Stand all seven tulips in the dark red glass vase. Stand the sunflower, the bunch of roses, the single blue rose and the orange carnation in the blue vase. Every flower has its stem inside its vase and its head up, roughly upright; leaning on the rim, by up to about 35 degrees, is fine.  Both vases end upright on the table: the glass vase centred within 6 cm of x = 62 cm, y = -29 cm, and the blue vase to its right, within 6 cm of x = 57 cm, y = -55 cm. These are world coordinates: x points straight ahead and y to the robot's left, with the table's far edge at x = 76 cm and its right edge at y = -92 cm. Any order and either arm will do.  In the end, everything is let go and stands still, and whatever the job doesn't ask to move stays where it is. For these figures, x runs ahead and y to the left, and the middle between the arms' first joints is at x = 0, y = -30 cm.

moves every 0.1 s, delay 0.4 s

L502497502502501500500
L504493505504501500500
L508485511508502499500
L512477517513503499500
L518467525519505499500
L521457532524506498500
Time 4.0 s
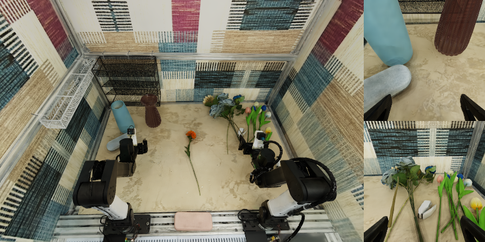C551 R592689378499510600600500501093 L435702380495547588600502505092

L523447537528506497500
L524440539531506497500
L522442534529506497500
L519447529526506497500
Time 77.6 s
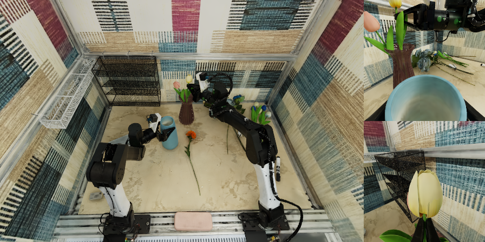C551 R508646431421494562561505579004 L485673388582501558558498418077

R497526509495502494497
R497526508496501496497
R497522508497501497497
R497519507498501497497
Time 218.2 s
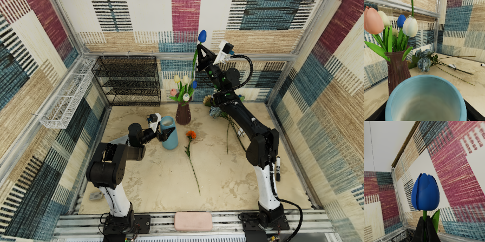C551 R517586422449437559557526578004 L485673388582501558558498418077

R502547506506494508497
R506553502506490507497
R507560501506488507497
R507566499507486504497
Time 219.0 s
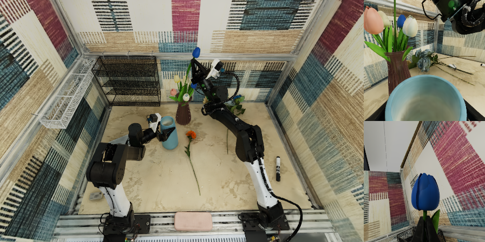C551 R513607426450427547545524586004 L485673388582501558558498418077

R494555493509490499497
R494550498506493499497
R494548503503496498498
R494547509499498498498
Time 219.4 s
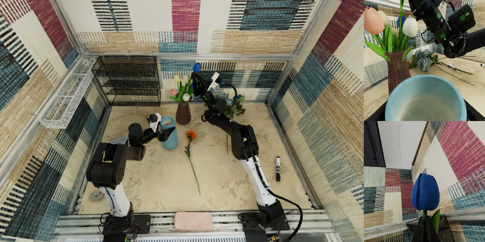C551 R513624424446422532532516593004 L485673388582501558558498418077

R494546512497498498498
R494542513495499498498
R495538514494499497497
R495533515493500497497
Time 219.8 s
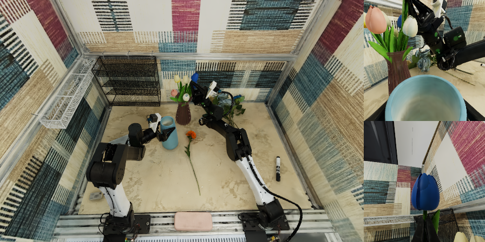C551 R512634421444419520526506596004 L485673388582501558558498418077

R496528514493500497497
R496528514493500497497
R496528514492500497497
R496528514492500497497
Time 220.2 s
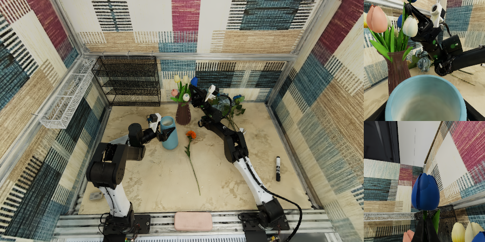C551 R511639421445418517525503597004 L485673388582501558558498418077

R496528514492500497497
R497527513493500497497
R497522511494500497497
R498513507496500498497
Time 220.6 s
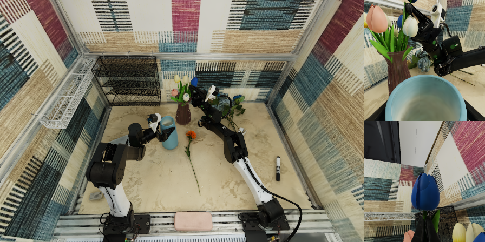C551 R511639421445418516525502597004 L485673388582501558558498418077

R499502502
R501497498
R501496498
R501493497
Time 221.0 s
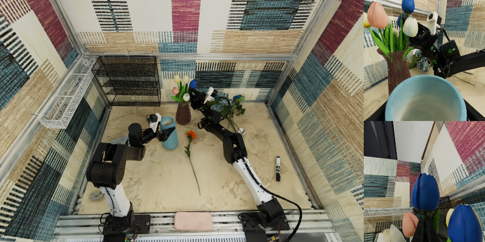C551 R510646425443421522525508596004 L485673388582501558558498418077

R501491497
R501491497
R501491497
R501491497
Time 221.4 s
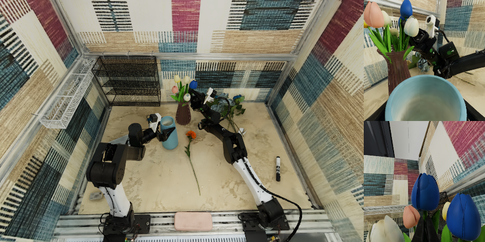C551 R510648426442422524526510596004 L485673388582501558558498418077

R501492497
R501492497
R501492497502500501514
R501492497502500501508
R501492497502500501506
R502493498
R501493498
R501495499
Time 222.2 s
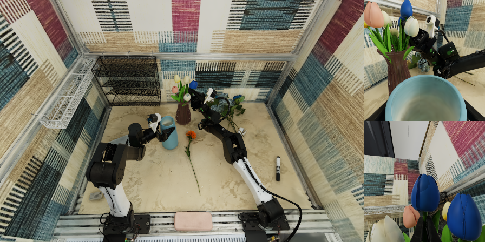C551 R510648426442422524526510596010 L485673388582501558558498418077

R501497499
R501498500500500501538
R500500500500500500538
R500500501500500500521
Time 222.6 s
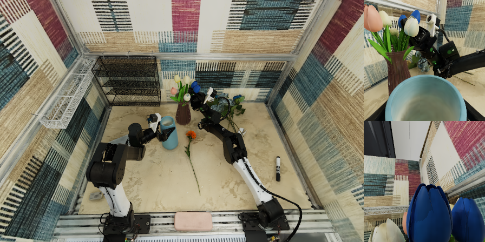C551 R510647425442422523526509596012 L485673388582501558558498418077

R501501501
hold
R499506502
R499506502
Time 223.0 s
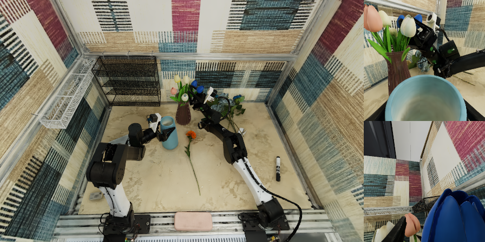C551 R510646425442421522526508596049 L485673388582501558558498418077

R499506502
R499506502
R499506502
R499505502
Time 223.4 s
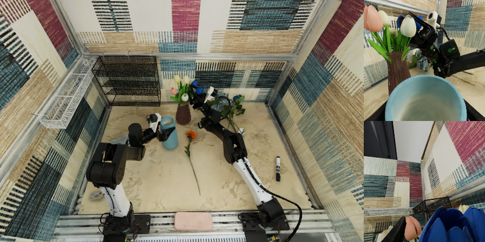C551 R511645424443421521525507596049 L485673388582501558558498418077

R499504502
R499503501
R499503501
R500503501
R500503501
R500503501
R499502501
R499502501
R500503501
R500502501
R500502500
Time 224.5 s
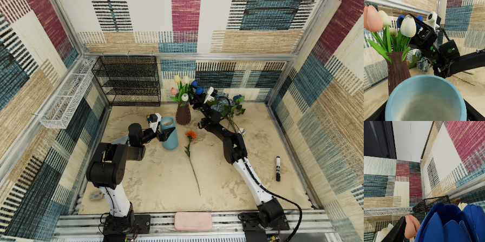C551 R510646425443421522525508596049 L485673388582501558558498418077

hold
R500502500
R501504500499500499500
R501505500498500497500
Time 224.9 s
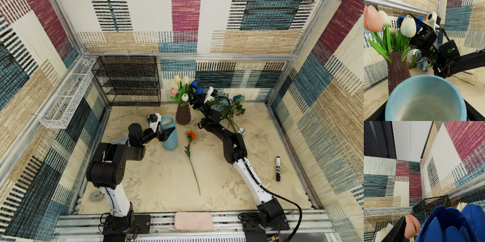C551 R510646425442421522525508596049 L485673388582501558558498418077

R503508501498500494500
R505498498500499492500
R509491492500499486500
R512490488499499481500
R520491483499500477500
R525490480502500475500
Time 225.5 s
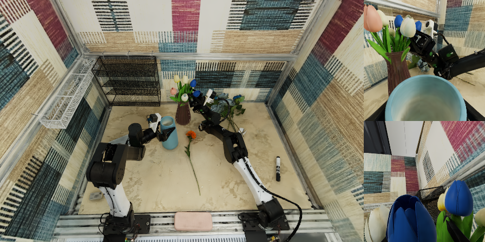C551 R510654427439426528526514595049 L485673388582501558558498418077

R527493478500503472500
R526496477499505469500
R525494473498510468500
R524490471499513467500
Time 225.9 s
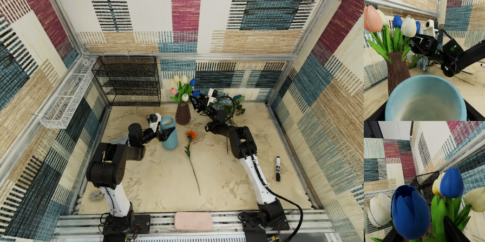C551 R514658426425443534528519594049 L485673388582501558558498418077

R524490469499517468500
R525493469499521468500
R524503469495523468500
R522511470491524469500
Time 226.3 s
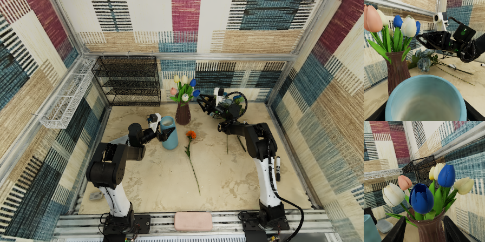C551 R524658420415470543539518590049 L485673388582501558558498418077

R515518468485523470500
R509524464480522471500
R505529461475521472500
R506533459472521473500
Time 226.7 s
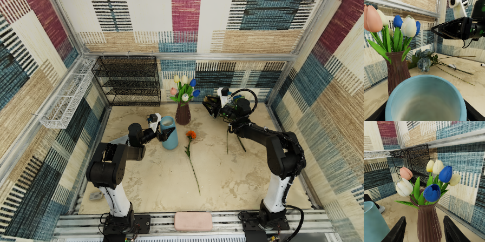C551 R532653409419496559559508581049 L485673388582501558558498418077

R507531459471522474500
R508524460472522476500
R505521458473524479500
R502523456473525481500
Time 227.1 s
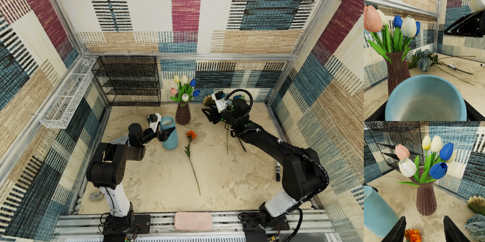C551 R531657397434528570574506567049 L485673388582501558558498418077

R493533455473528484500
R487546454472530486500
R482555455472531488500
R479555458475532491500
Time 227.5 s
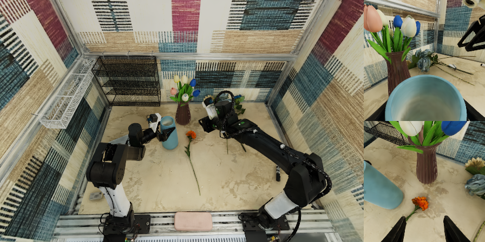C551 R527663384456561566585505552049 L485673388582501558558498418077

R479550468479530493500
R480547475481526495500
R487540485485520497500
R491534492488515498500
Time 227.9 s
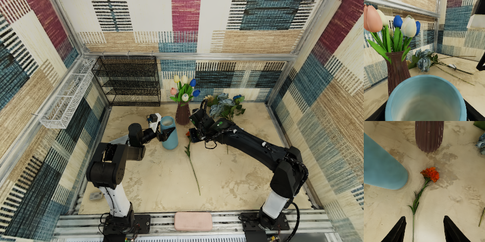C551 R517677370480583552595504531049 L485673388582501558558498418077

R495524495491509500500
R494516499494505501500
R496508499497503501500
R497503500
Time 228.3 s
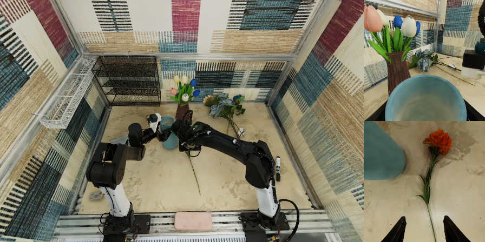C551 R509693363496593537600501508049 L485673388582501558558498418077

R498500500
hold
hold
R499500502
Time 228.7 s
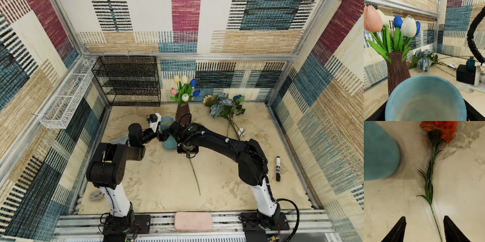C551 R508698362498595531600501502049 L485673388582501558558498418077

hold
hold
hold
hold
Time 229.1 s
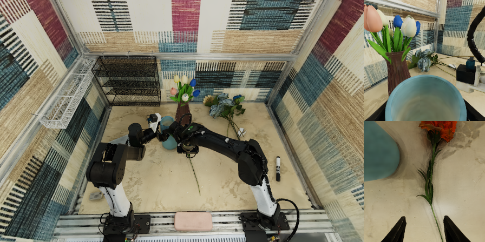C551 R508698362498595531600501502049 L485673388582501558558498418077

hold
hold
hold
R500502503500500501494
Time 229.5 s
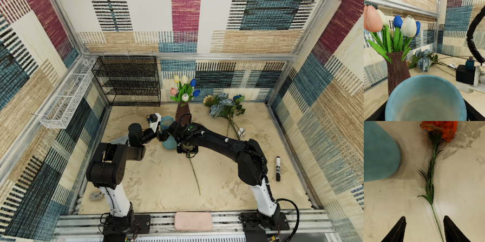C551 R508698362498595531600502502049 L485673388582501558558498418077

R500504507500500501494
R501509515501501503488
R503513524502501504492
R504517531503502505487
R505523533503501504490
R504531526501500502490
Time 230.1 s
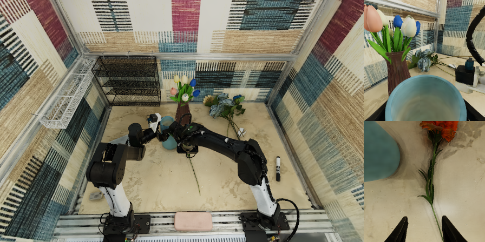C551 R508699362498595530600502501043 L485673388582501558558498418077

R503535519500499501495
R502534509498498499500
R502532503497497498500
R501527500497497497500
